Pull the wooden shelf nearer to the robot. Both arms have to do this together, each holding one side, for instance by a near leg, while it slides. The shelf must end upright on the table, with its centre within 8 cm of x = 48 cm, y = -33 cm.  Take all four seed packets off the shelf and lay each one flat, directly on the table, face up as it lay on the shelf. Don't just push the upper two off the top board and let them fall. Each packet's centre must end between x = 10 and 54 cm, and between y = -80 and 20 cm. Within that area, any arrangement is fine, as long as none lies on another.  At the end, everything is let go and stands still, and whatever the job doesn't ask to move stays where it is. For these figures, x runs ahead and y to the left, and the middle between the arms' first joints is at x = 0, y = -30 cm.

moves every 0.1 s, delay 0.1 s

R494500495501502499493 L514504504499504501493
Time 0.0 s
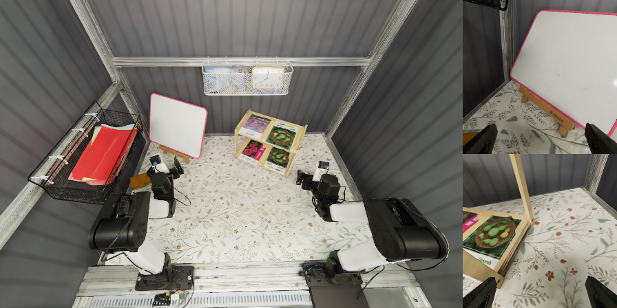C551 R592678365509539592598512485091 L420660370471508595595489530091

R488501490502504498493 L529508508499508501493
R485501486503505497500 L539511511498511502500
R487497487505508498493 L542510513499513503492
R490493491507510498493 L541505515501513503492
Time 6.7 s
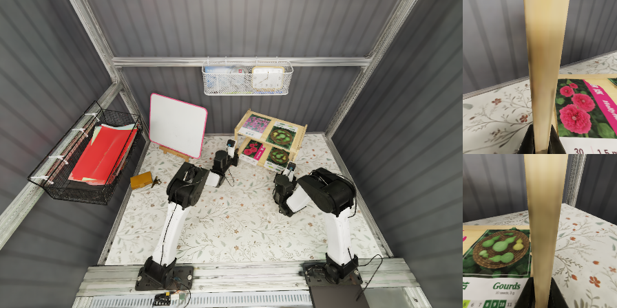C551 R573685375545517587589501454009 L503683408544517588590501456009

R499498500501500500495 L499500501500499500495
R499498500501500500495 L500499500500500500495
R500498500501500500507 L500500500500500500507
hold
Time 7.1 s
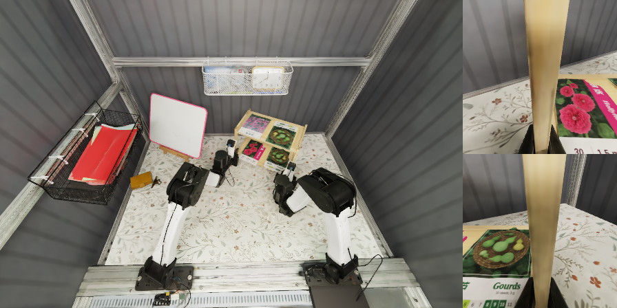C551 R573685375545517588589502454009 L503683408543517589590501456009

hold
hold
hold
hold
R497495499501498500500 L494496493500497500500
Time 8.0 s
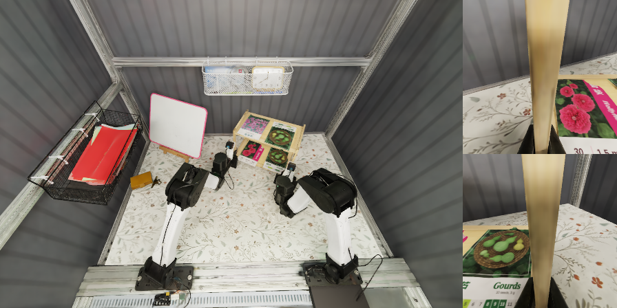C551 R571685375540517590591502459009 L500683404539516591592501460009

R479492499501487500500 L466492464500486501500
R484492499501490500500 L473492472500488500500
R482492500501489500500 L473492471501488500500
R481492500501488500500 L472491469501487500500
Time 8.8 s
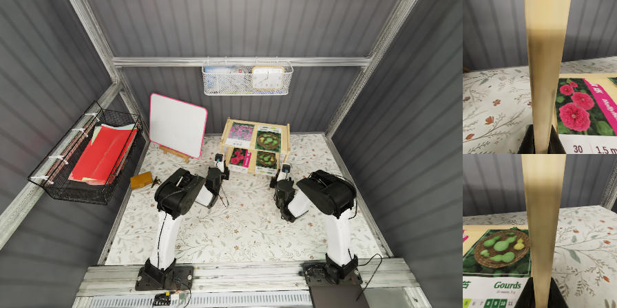C551 R559685374516518597599502483009 L484683384515518597599501485009

R482493500501491501500 L478490475502490501500
R484493500501492501500 L481490478502491501500
R485493501501492501500 L482490479501491501500
R487493501501493501500 L484490481501492501500
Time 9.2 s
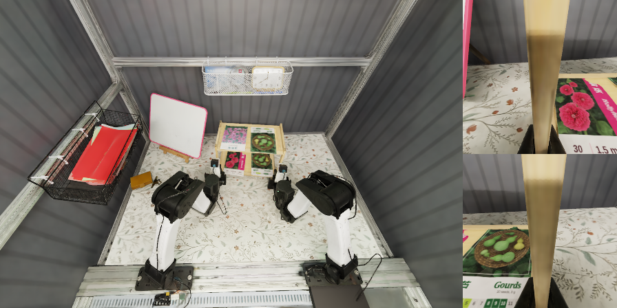C551 R556685374509518598600502491009 L479683379508518598600501492009

R490492501501495501500 L488489487502494501500
R491494500501496501500 L490490489502495501500
R492495500501497501500 L490492489502495501500
R491497500501496501500 L489493488502495501500
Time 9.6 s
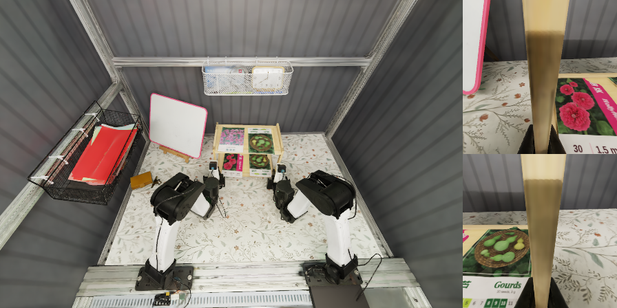C551 R554685374505518598600502495009 L477683376503518598600501497009

R490498501501496501500 L489494488502495501500
R490499501501496501500 L488495488501495501500
R491499501501496501500 L489496489501495501500
R492499501501497501500 L490496490501496502500
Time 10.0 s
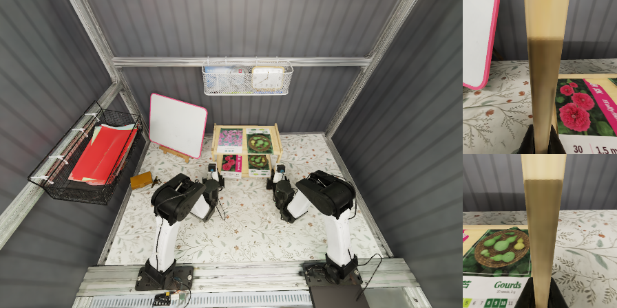C551 R552685374502518598600502498009 L476683374501517599600501499009

R493499501 L491496492501497502500
R494499501 L492495493500497502500
R495499501 L493495494
R495499501 L493495494
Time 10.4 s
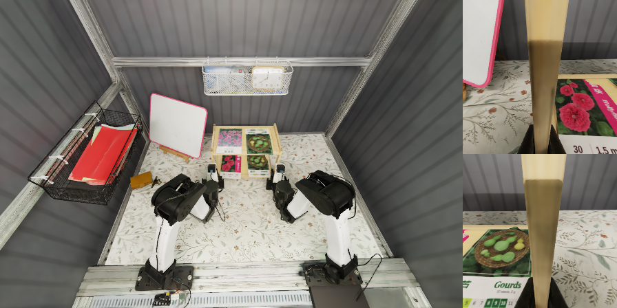C551 R552685374501518598600502499009 L475683373499516599600501500009

R495499501 L493495495
R496499501 L494496496
R498499501 L496496498
L499496500
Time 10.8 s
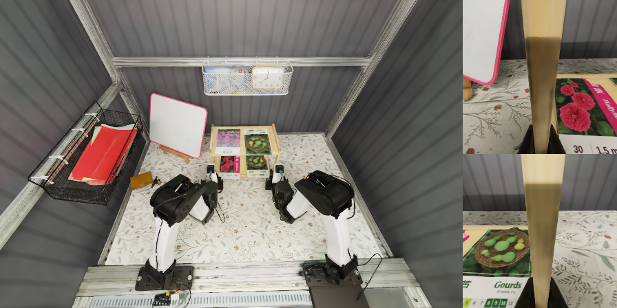C551 R550685374499517598600502501009 L474683371497517599600501502009

L499496500
L500496501
L500497501
L501497501
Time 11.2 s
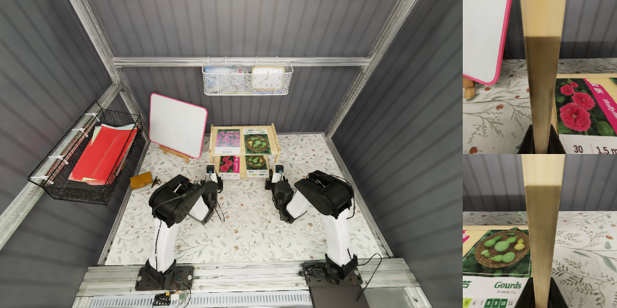C551 R550685374498517599600502501009 L473683371497517598600502503009

L501498501
L501498501
L501498501
L501498501
L501498501
L500498501
L500498501
L501498501
L501498500
R501500501500501500528 L501498500501501500528
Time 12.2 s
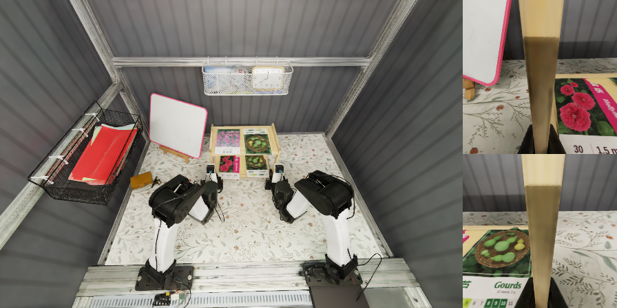C551 R550685374498517599600502501009 L473682371497517598600503503009

R501500501500501500528 L500499501501500499528
R501503499499500499516 L501499500501500496515
R502508496497500498500 L501501500500500495500
R502508496497500498500 L501502500499500495500
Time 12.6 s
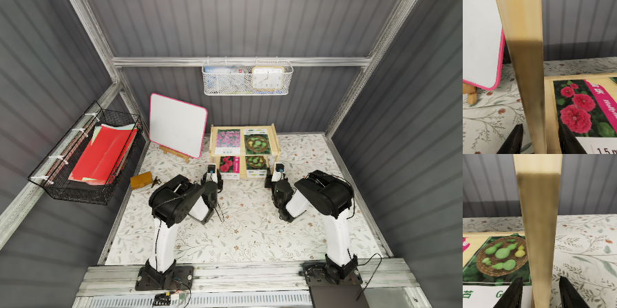C551 R550683375499514599600504500036 L473681371497515599600507502036

R502508496497499498500 L500503500499500495500
R502506482497499499500 L502502485499500496500
R502503468497499499500 L502500471
R501497462 L502499464
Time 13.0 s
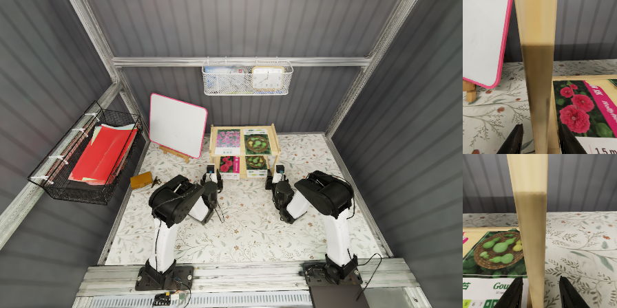C551 R551686372500518598600502500036 L473682370497516599600503502036

R497485468501502507500 L503494467499497494500
R496479475502506513500 L502492473499494490500
R495481484499509519500 L501494481496490485500
R495488490495512522500 L500501487492488482500
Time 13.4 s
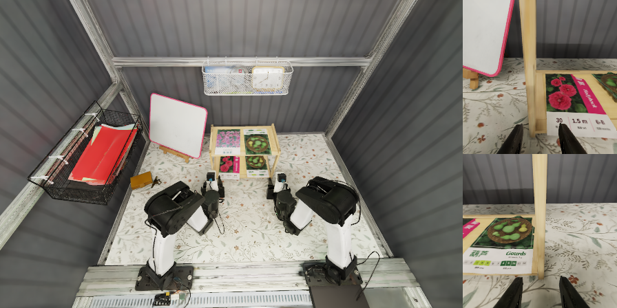C551 R550684361499520598600505500036 L477679360499516599600496502036

R496496494491513523505 L499507491488487481500
R496501495489513523505 L500510493487487480500
R495503495488513523500 L502511493486487480500
R495504493487513523500 L502513492486487480500
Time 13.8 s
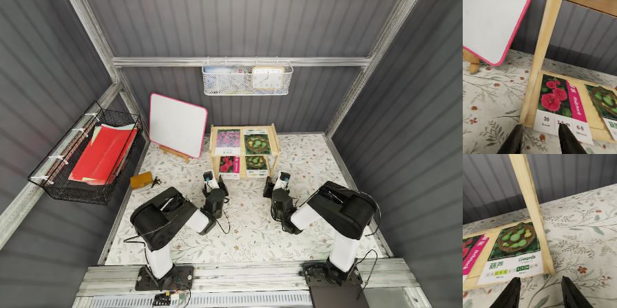C551 R548681359504525597596527489040 L479675357494523597596474512036

R494504493487513523500 L501514491485487480506
R494504492487513523500 L501514491485487480506
R495504492487513523505 L501513491485487480500
R495504492487513523505 L501513491486487481500
